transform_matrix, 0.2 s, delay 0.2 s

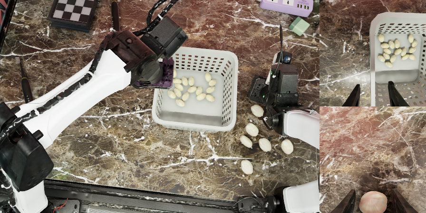R 359 -309 21, 67 -7 -73, -24 -96 -12, 54. L 320 4 154, 27 -13 -95, -12 -99 10, 40. Camera -10 -7 883, 33 0 -94, -1 -100 -1
right matrix: 0.698 -0.239 0.675 0.359 -0.258 -0.963 -0.075 -0.309 0.668 -0.122 -0.734 0.021; gripper: 0.054
left matrix: 0.955 -0.122 0.271 0.320 -0.090 -0.988 -0.127 0.004 0.284 0.097 -0.954 0.154; gripper: 0.040

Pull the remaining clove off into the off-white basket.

right matrix: 0.697 -0.241 0.676 0.358 -0.261 -0.962 -0.073 -0.309 0.668 -0.125 -0.734 0.024
left matrix: 0.958 -0.123 0.259 0.318 -0.095 -0.988 -0.121 0.005 0.271 0.091 -0.958 0.150
